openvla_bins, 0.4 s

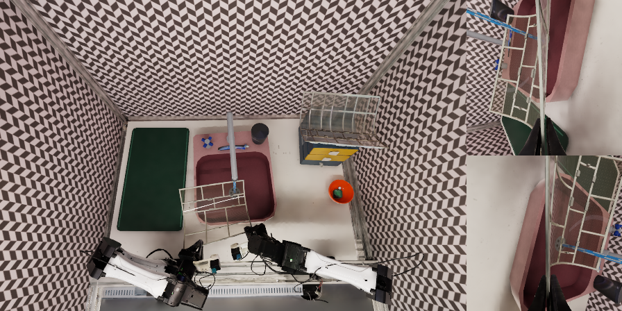R 55 286 930, -49 -15 86, -29 -90 -32, 2. L -128 340 934, 31 -57 76, 23 82 52, 5. Camera 1150, 0 -35 -94

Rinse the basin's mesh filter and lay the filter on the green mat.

128 128 128 128 128 128 0 128 128 128 128 127 128 0
